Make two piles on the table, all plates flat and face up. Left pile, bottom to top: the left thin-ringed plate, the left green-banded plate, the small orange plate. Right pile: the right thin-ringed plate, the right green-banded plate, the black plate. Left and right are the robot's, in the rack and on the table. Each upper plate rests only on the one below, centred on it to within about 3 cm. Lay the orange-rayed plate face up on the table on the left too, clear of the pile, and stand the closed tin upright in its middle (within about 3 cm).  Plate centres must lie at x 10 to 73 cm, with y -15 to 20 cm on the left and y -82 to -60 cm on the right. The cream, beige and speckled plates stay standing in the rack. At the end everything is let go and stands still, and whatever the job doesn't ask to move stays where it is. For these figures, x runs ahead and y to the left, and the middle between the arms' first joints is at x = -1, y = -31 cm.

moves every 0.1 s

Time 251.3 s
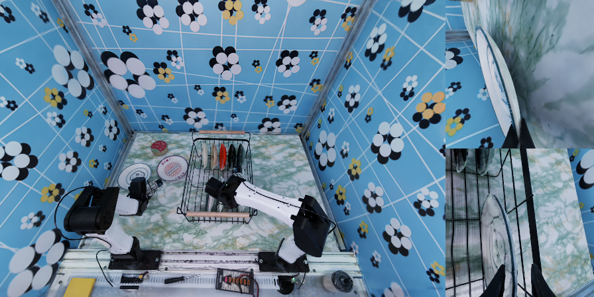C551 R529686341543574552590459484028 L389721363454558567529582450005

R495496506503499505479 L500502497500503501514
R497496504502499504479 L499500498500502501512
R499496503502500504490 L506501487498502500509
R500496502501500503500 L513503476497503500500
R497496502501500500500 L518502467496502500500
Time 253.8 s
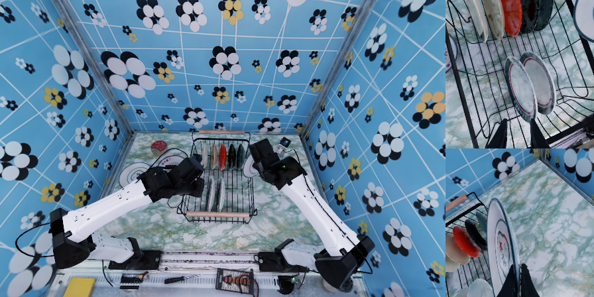C551 R551653356524570567580525445006 L481666336534583544592479467026

R535479544530517535496 L526526474480495495500
R535487546531517535496 L512523481485497500500
R536490549533516534496 L503522485488499503500
R535500549533515532496 L497522487490501506500
R534504550534513530496 L495523488491502507500
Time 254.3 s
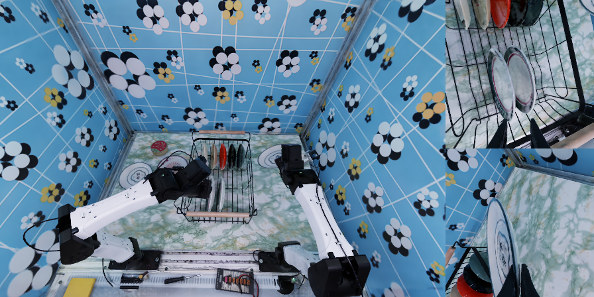C551 R574667364526567569546555430006 L488667333540583540591469475026

R529511548534510527496 L494523488491503508500
R525515549533508524496 L494523488491503508500
R520521548531506520496 L493522488492503508500
R517525547530505517496 L492517490494502507500
R513521544529503513496 L492512492496502506500
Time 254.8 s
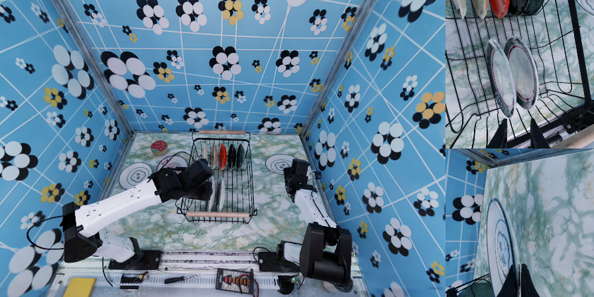C551 R586697368523568570516568428006 L488670331537586535592470475026

R511516542530502510496 L493509495498501505500
R507503541530500506496 L495508497498501503500
R504495540529499503496 L497506498
R502484539528498500496 L498504499
R501479538527497499496
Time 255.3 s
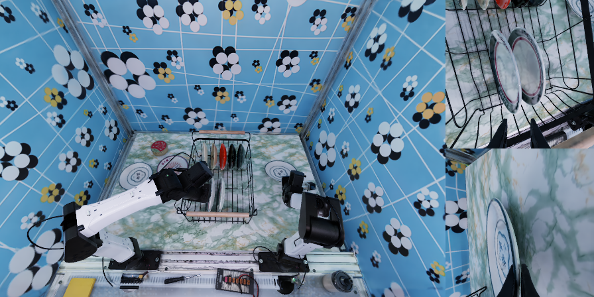C551 R588717371520565573507574433006 L486672330535588532593473475026

R501474532523497499496
R500470528520497499496
R500468524518498499496
R500468523518498499496
R500469523517498499496
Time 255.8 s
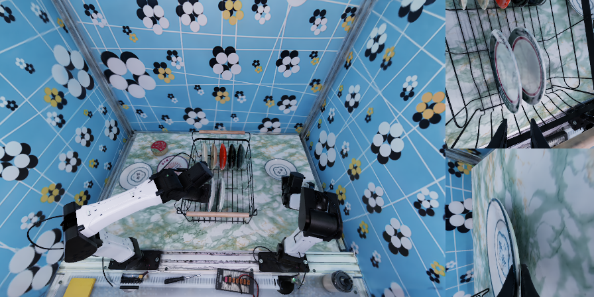C551 R588718373521561577508577437006 L486673330534588532593473474026

R500469523516498499496
R500470522516498499496
R501472520514498499496
R501474518513499498496
R502478515510499498496
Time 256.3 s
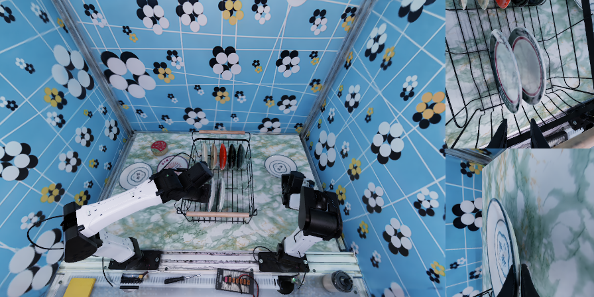C551 R588714376519555581508582443006 L486673330534588532593473474026

R503482512508500498496
R502487508506500498496
R501493504503500499496
hold
hold
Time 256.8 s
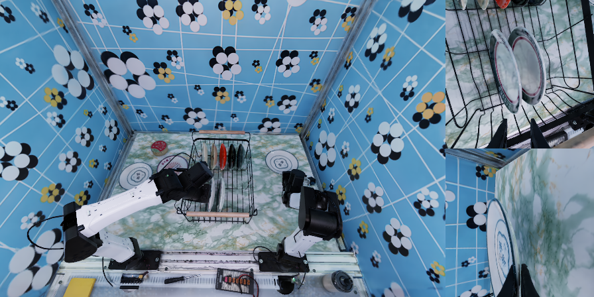C551 R589710379520549585509585448006 L486673330535588532593473474026

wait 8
R499512499 L504510504501499500500
R498522499 L508520507
R498529499 L511528511
R497528498501501501496 L514530514
R497521498503501501496 L516528515
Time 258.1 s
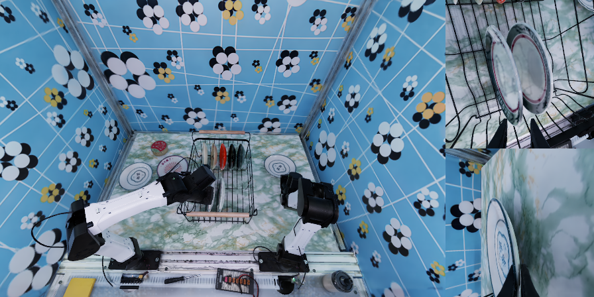C551 R588720378519553582508583444006 L489681331534588532593473474026

R497516499504501500496 L514525514
R497507499505500500496 L510515511
R498505496 L506508509
R497501496501500500514 L503503507501499500480
R497498497500500500512 L502504505500499501480
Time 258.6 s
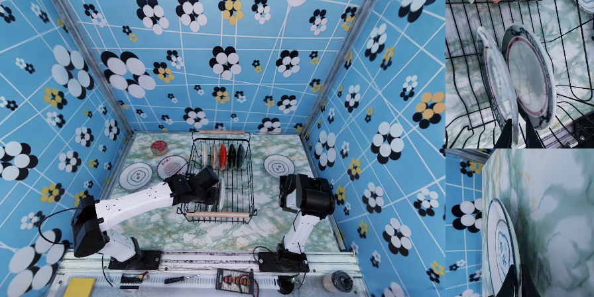C551 R588722380519549585508585449012 L492685333536587533592472474010

R497497487500501500510 L500505505500499502491
R497499475 L500505504
R496498465 L497504504500499499500
R497499459497500500500 L494503504500499497500
R492492463496498497510 L491502503499499495496
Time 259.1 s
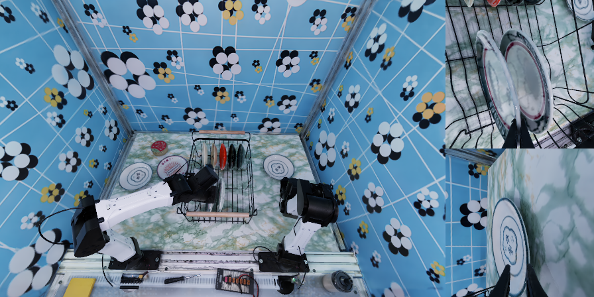C551 R587717373520546587508587452019 L492684335539586533591469474005

R488487466494497494510 L486502500499500494500
R474482470490494488506 L489494499499500497500
R465485469483492484500 L493486498
R458490468476491480500 L497474498
R461495467471493476500 L499461498
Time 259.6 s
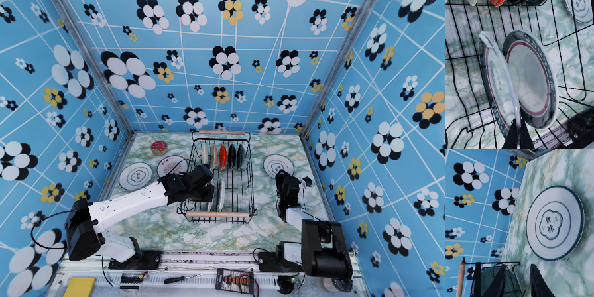C551 R573692371515535593528588462026 L490682335541586531591466476004

R464498468468494473500 L499448504507503500497
R467501466466494471500 L496441509512504501497
R471505462466495469500 L491435513518506503497
R474504459467495467500 L488428515522507504497
R475504457468494465500 L482421519527509506497
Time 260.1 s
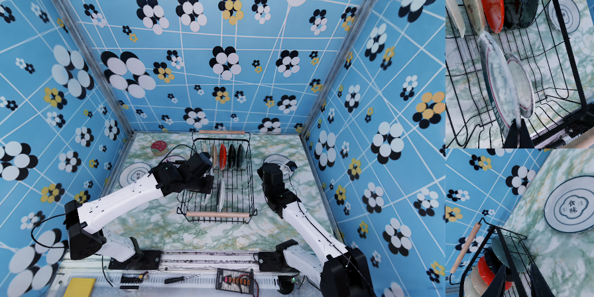C551 R551674366510545588556571457026 L489664338540583539590473466004

R476502457470493463500 L476418521530510508497
R475505456472492461500 L466422522532511511497
R475510456473491459500 L458427522532510513497
R476514455474491457500 L449440520530509516497
R477513457477491456500 L443448519528508518497
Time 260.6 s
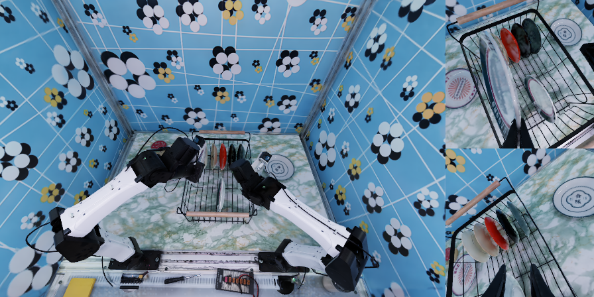C551 R526663356508558581583541461026 L478647346534576556586499449004

R478516457480491456500 L436463519525507521497
R479518458483490455500 L430475520523506524497
R481522459485491455500 L427493519519505526497
R482523462487491455500 L429505519516504528497
R488524467490493458500 L434510519514504527497
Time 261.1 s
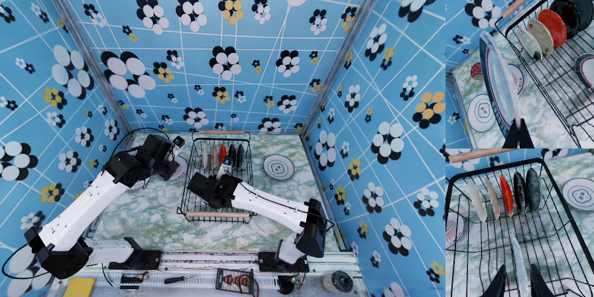C551 R502667344514567573597505477026 L449651352512576564577533446004

R495524472492494461500 L439510521515504526497
R507519478495496466500 L441511522515504524497
R512514483497497470500 L441511523515503524497
R521508489499499474500 L443512524515503524497
R525504494500500478500 L444512525515503524497
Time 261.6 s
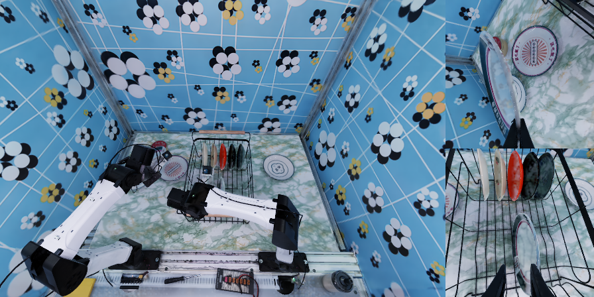C551 R493673338521569570598486484026 L423671356488578562561555442004

R528502496500501479500 L445514525515502524497
R527501497501500480500 L446514526515502525497
R526501498501500481500 L448516527515501525497
R526503498501500481500 L449517527516501524497
R524503497500500482500 L456517528516501522497
